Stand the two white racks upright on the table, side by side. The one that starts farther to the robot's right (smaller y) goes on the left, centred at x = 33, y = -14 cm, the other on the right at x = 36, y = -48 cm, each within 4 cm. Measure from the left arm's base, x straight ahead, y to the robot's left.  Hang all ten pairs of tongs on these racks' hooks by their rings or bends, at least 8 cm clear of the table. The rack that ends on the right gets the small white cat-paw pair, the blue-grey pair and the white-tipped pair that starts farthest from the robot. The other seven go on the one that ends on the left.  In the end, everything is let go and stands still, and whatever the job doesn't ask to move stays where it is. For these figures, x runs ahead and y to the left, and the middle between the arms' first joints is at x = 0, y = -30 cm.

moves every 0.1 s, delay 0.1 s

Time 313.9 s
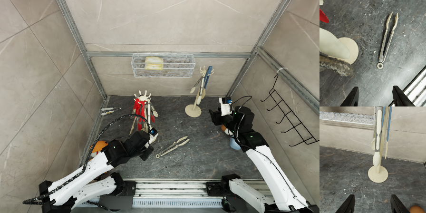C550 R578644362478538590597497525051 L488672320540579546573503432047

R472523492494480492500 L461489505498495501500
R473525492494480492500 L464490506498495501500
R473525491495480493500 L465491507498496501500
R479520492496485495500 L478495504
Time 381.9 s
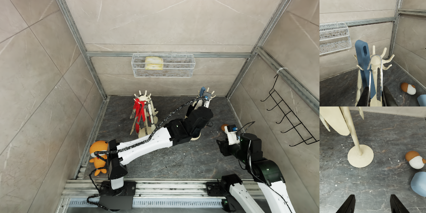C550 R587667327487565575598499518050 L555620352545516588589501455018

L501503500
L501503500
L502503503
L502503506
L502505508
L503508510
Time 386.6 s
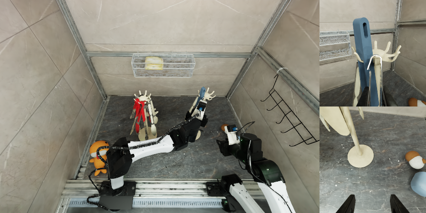C550 R587667327487565575598499518050 L557630358545492589589502455018

L504503506508499496490
L503504505506499497490
L503504504503499498490
L502503503
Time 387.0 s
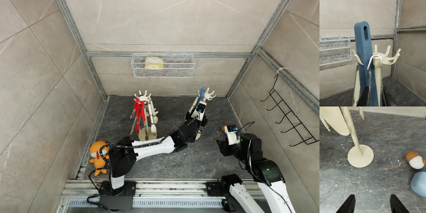C550 R587667327487565575598499518050 L557630358544484588590502455018

L502504503
L502505503
L503507503
L502506503
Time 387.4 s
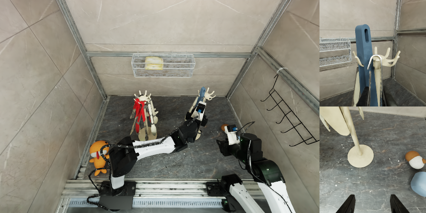C550 R587667327487565575598499518050 L557630359544482588590501456018

L501504502
hold
hold
hold
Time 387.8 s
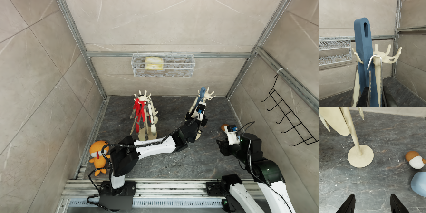C550 R587667327487565575598499518050 L557631359544483588590502456018

L501499499500501500525
L501499499500501500525
L501499499500501500521
hold
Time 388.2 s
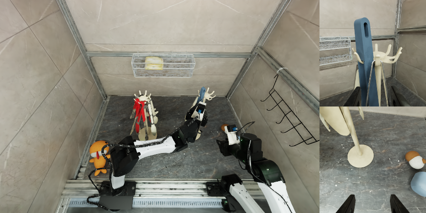C550 R587667327487565575598499518050 L557631359543483588590502456041

hold
hold
hold
hold
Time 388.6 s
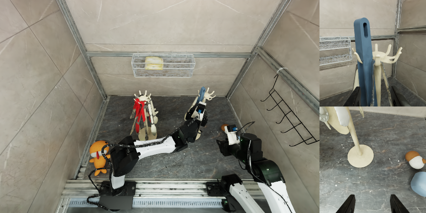C550 R587667327487565575598499518050 L557631359544483588590502456042

hold
hold
L495497489
L489494479
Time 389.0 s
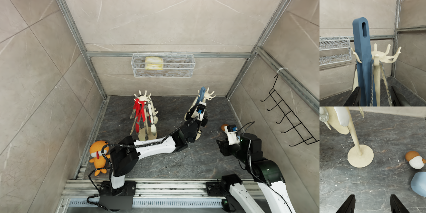C550 R587667327487565575598499518050 L558631359544483588590502456042

L483492467
L479488461
L479486465
L480489473501497499500
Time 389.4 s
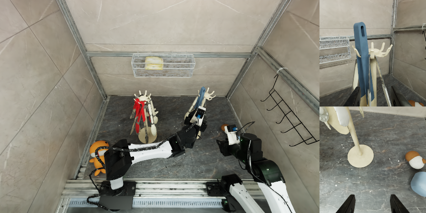C550 R587667327487565575598499518050 L555630350547484587588502453042

L482494480501496500500
L484496484500496500500
L485496485500497500500
L486494488501497499500
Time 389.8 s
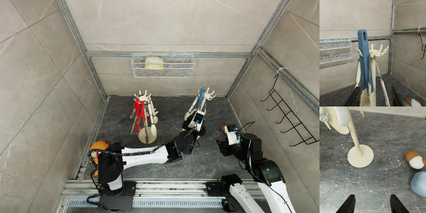C550 R587667327487565575598499518050 L551628343546484587589502454042

L487495489501497499500
L488496490
L489497490
L488496490
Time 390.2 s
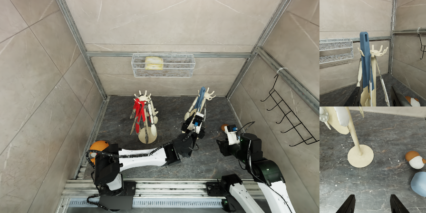C550 R587667327487565575598499518050 L550627340545483588589502454042

L489495492
L490495494
L491497496
L492498497
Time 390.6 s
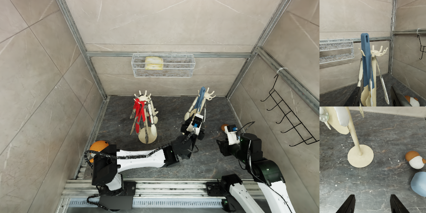C550 R587667327487565575598499518050 L549626339545483588589502455042

L493498497
L493498497
L494497498
L496498499
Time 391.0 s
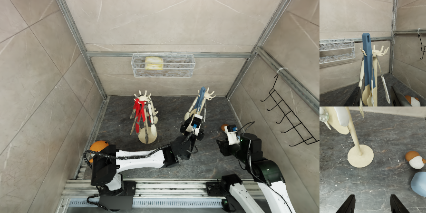C550 R587667327487565575598499518050 L547626338544483588590502455042

hold
hold
hold
hold
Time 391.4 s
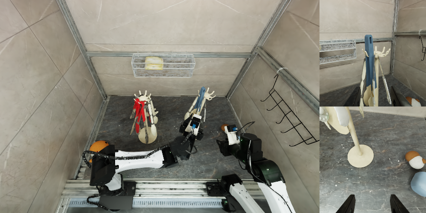C550 R587667327487565575598499518050 L546626338543482588590501456042

hold
hold
hold
hold
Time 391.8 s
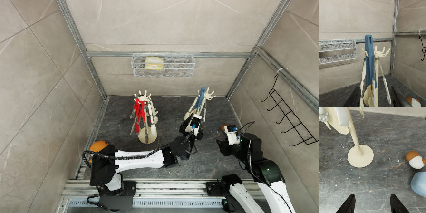C550 R587667327487565575598499518050 L546626338543482588590501456042

hold
hold
hold
hold
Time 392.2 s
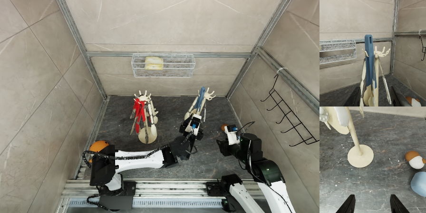C550 R587667327487565575598499518050 L546626338543482588590501456042

hold
hold
hold
hold
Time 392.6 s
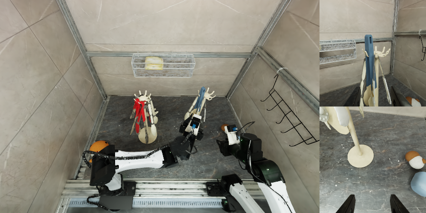C550 R587667327487565575598499518050 L546626338543482588590501456042

done
